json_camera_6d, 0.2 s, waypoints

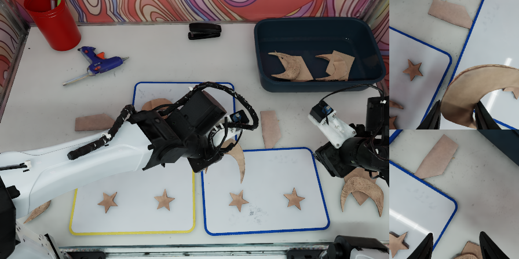R 305 43 663, -10 -1 99, 80 -59 8, 57. L 43 45 671, 43 13 89, 42 84 -33, 41. Camera 718, -1 -45 -89
{"right": {"position": [0.305, 0.043, 0.663], "rotation": [-0.586, -0.808, -0.067, 0.804, -0.590, 0.078], "gripper": 0.057}, "left": {"position": [0.043, 0.045, 0.671], "rotation": [0.797, -0.520, -0.306, 0.423, 0.844, -0.330], "gripper": 0.041}}

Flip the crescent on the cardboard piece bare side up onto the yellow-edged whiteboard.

{"right": {"position": [0.331, 0.063, 0.663], "rotation": [-0.749, -0.658, 0.084, 0.663, -0.743, 0.090], "gripper": 0.058}, "left": {"position": [0.044, 0.068, 0.676], "rotation": [0.811, -0.570, -0.132, 0.499, 0.791, -0.354], "gripper": 0.030}}
